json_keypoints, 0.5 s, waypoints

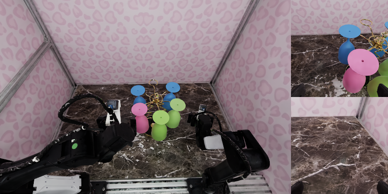R 374 -343 95, 88 -30 -36, -28 -95 12, 94. L 203 100 365, 90 -15 -41, -14 -99 8, 94. Camera -102 16 858, 64 -2 -77, -3 -100 0
{"right": {"points": [267.9, -307.2, 138.3, 389.8, -289.1, 88.8, 358.2, -397.6, 102.2]}, "left": {"points": [94.9, 118.5, 414.4, 195.1, 43.8, 369.4, 210.5, 156.2, 360.8]}}

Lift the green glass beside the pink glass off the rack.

{"right": {"points": [267.9, -307.2, 138.4, 389.8, -289.1, 88.8, 358.2, -397.6, 102.3]}, "left": {"points": [74.3, -13.4, 417.0, 176.7, -80.2, 365.2, 187.5, 33.1, 365.4]}}
